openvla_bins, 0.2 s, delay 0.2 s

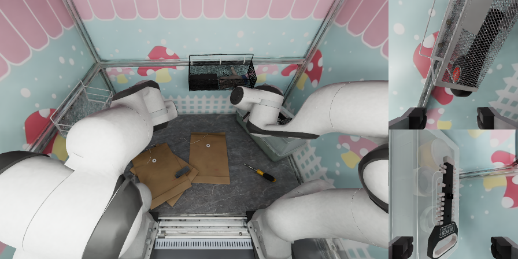R 366 -106 792, 74 8 67, 51 -72 -48, 77. L -349 2 664, -95 32 -4, 7 30 95, 49. Camera 887, -1 -63 -78

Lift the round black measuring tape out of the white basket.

128 128 128 128 128 128 254 123 141 132 108 124 147 167
